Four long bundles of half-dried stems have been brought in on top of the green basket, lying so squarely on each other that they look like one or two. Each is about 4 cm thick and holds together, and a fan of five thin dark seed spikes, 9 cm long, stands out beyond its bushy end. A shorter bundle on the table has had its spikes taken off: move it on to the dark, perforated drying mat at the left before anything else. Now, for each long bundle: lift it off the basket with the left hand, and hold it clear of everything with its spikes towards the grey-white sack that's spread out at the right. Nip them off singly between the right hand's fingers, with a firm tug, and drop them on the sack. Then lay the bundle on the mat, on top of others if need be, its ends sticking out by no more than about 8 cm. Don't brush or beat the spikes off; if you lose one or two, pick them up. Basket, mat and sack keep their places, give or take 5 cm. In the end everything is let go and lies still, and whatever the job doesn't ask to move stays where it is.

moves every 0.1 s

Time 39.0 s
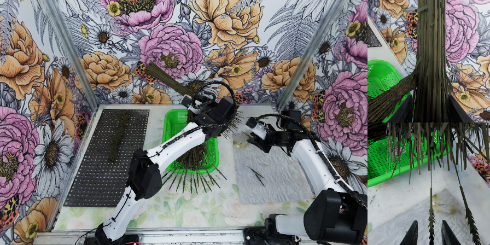C550 R573671375456571555554472579031 L515642402463521591551423539046

R498502504501497503493
R497496501502498503500
R497495500502498503500
R497495500502499502500
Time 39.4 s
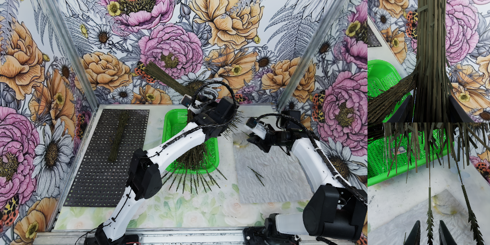C550 R574673376454570554553473580024 L515642402463521591551423539046

R497496500502499502500
R498496500502499502475
R498497499501499501475
R499498498500499501492
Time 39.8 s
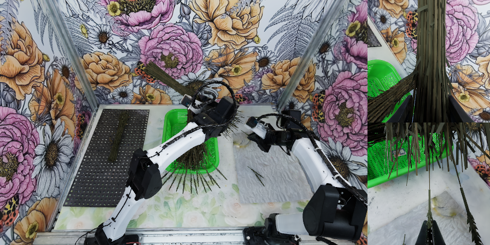C550 R573672376453569555553473580006 L515642402463521591551423538046

R499499498500500500494
R499499498500500500494
R499499498500500500494
R513507487
R526514476
R538524463
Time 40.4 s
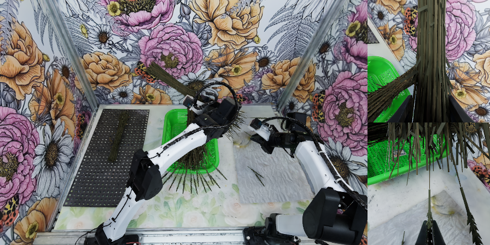C550 R577671373451566557553471580006 L519642400467521592550421536046

R546533457497500499494 L493501502
R544538459494501497494 L482500506499495503490
R540540463492502496494 L471497510500491505490
R527534472491502495532 L463493513500490505490
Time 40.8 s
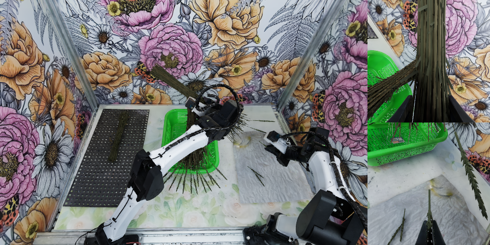C550 R590675365452564561556469577006 L521644400469522592551422536046

R506524481492497498532 L480492505501494503490
R496518487493496499523 L499493496
R496517489492498501500 L508494492
R497516491492500501500 L508494493500503499490
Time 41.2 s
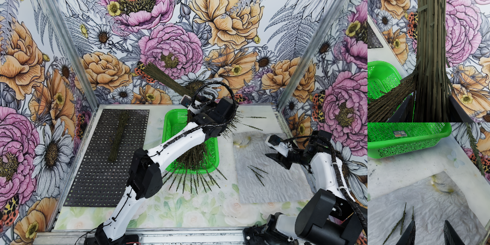C550 R592677362453565559552466578037 L515643402462521590552424539046

R497516491492500502500 L503494497
R500508498493498499500 L498495500
R503499507495496497500 L498494501
R507479522498491491500 L499495500
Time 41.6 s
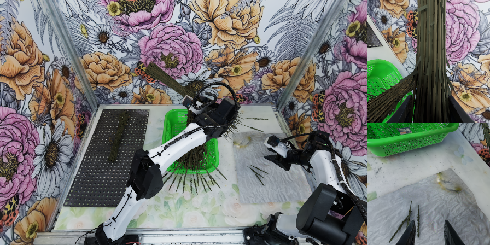C550 R592680362451569553551472582037 L516643401463521590552424539046

R511462535502487487500 L499495500
R508458539503486485500 L499496500
R503464534501486486500 L499496500
R487479523498490490500 L500498500
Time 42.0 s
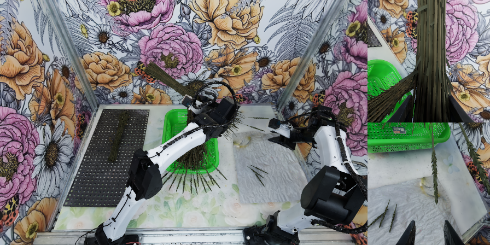C550 R594666376453572551534462586037 L516642401463521591552423539046

R476488517497493493500 L500500501
R470497510497497496495 L500502501
R472498511498501498495 L500503501
R479497512499504498495 L500502501
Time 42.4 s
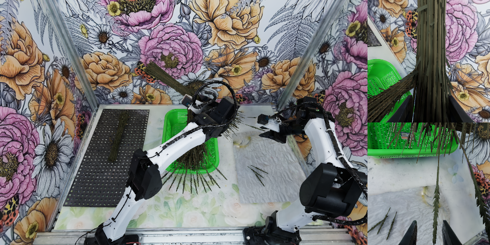C550 R583666379452576544525464590032 L516641401464521591551423538046

R483496514501505498500 L500502501
R488496513501505499500 L499502501
R491495512502504499500 L499502501
R496496510502504499500 L500502501
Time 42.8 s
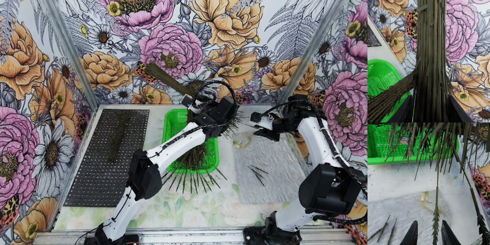C550 R578666381452576544526465590031 L516641401464521591551423538046

R499496508502504499500 L500502501
R501496507502503499500 L501502500
R502496507502503499500 L501502500
R502496506503502499500 L501502500
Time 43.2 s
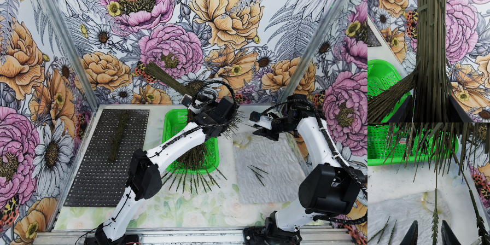C550 R578666381453576544527465590031 L516641401464521591551423538046

R501496506503502499500
R501496505502501499500 L501502500
R500497504
R500497502
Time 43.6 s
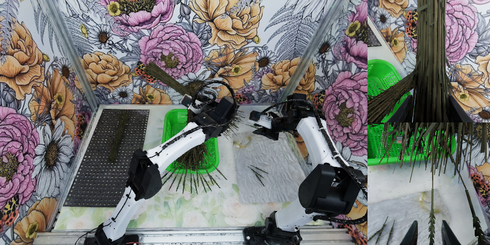C550 R578665382454576545528464589031 L516641401464521591551423538046

R500497502 L501502500
R500497502
R500497502
R500498501
R500499501
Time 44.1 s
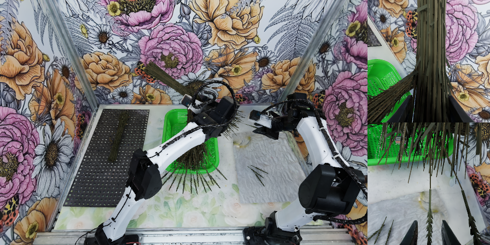C550 R579664383454576546528463588031 L516641401464521591551423538046

hold
hold
hold
hold
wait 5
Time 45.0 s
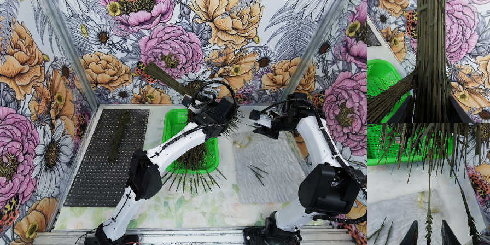C550 R579664383454576546528463588031 L516641401464521591551423538046

R500500499500500500469
R500500499500500500469
R500500499500500500488
R500500499500500500494
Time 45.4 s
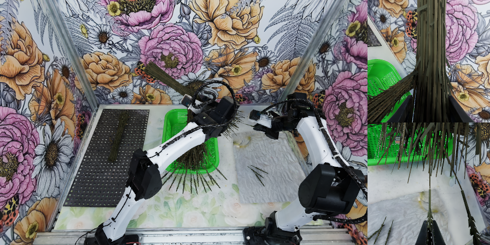C550 R579664383454576546528463588006 L516641401464521591551423538046

R500500499500500500494
R500500499500500500494
R514505488
R529510477
R543515465
R555519457 L496500502
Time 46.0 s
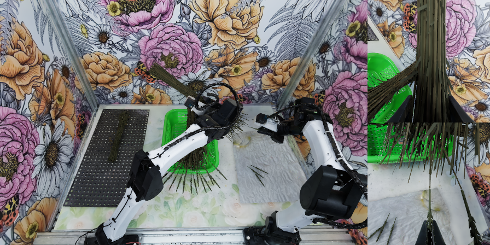C550 R584665378449572547529463588006 L521643399470523593551422536046

R555533458499501495494 L486498506501495502490
R553548461497502494494 L473495510501492504490
R544556470496502491494 L461491514502488505490
R522548481498498494494 L470490510502491503490
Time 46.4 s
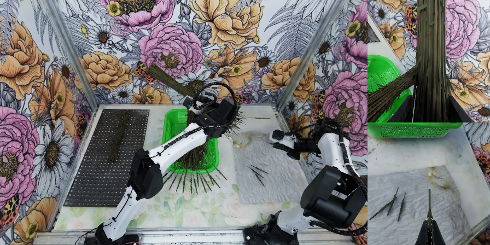C550 R600677367454575548532464588006 L515644403463522590550423539046

R505530493501496496532 L492492497501498502490
R503519497501498498532 L509494490
R503504503500498498523 L513495489500504499490
R502494507499497498500 L507492494501503498490
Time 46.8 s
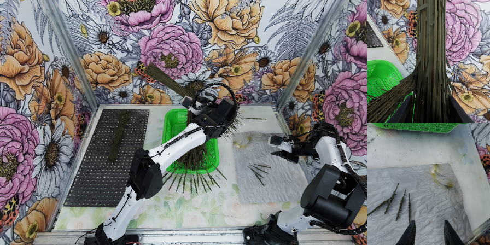C550 R600681367455575548527461588037 L516644401462521590553425539046

R501475517499495496500 L499491499
R499459525499492494500 L496492501
R496450528498491493500 L497496503
R495452524495491494500 L499502504
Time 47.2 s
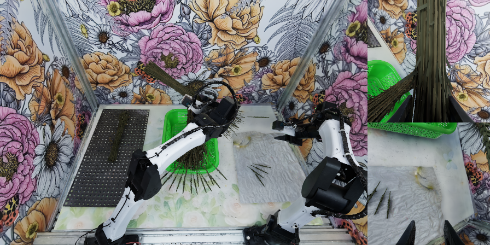C550 R601665380457576549516453587037 L515640400463520591551423538046

R492461518492492495500 L500506504
R490467514491493496500 L502506503
R478483506490495497500 L503506502
R468496501490497499500 L503505502
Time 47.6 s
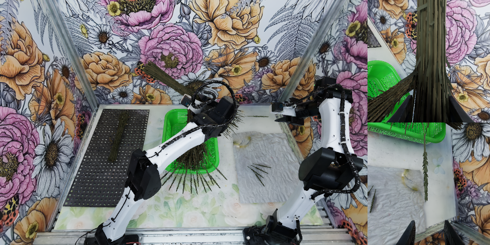C550 R597652389458578546505451587037 L515641401463520591551423538046

R463508495490499500495 L503505501
R466510497492502501495 L502505501
R475510499494504500495 L502505501
R480508500496505500500 L502504501
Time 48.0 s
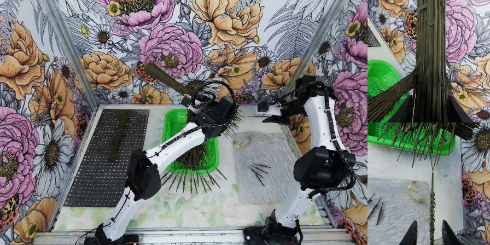C550 R585656389456581538503459591032 L515641401464521591551422538046

R486501500499504499500 L501504501
R489498499500504499500 L501504501
R495497498501504499500 L501504501
R499498497500503500500 L501504501
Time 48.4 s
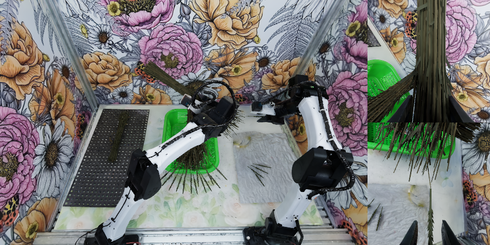C550 R581656390457582539504459591031 L515641401464521591551423538046

R501498496 L501504501
R501498496 L501504501
R501498496 L501503501
R501498496 L501504501
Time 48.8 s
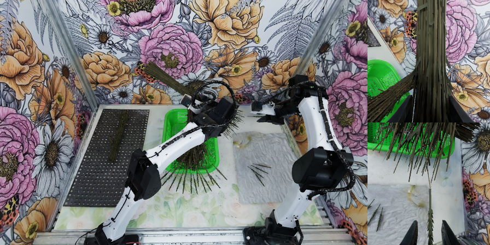C550 R581656390457582539505459591031 L515641401464521591551423538046

R501498496 L501503501
R501499497
hold
hold
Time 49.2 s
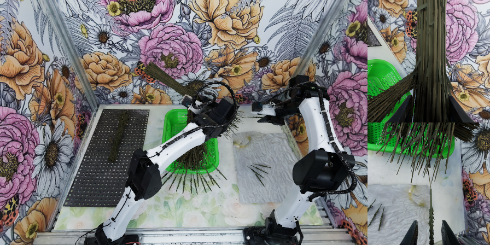C550 R581655389458582539506459591031 L516642401464521591551423538046

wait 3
R500503503
R500506505501498500500
R500505505501498500492
R500505504501499500492
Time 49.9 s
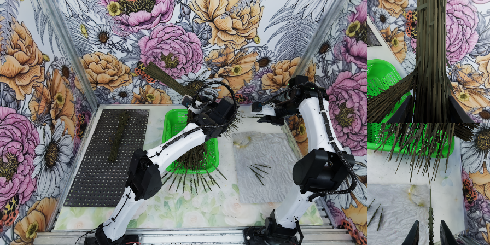C550 R581656390458582540506459591027 L516642401464521591551423538046

R499503503
R499503502
hold
hold
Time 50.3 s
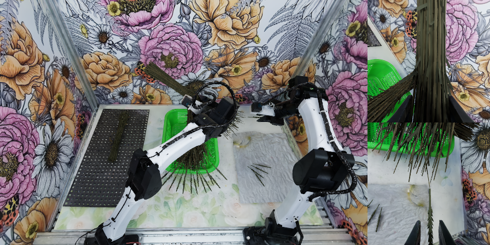C550 R581657390458581540506458591024 L516642401464521591551423538046

R500501501500499500476
R500501500500499500476
R500501500500499500492
R499501500499499501494
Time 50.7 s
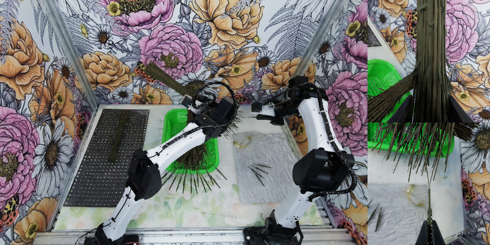C550 R581657390458581540505458590006 L516642401464521591551423538046

R499501500499499501494
R499501500499499501494
R515503490
R530505480
R547508469
R560510461 L495498500
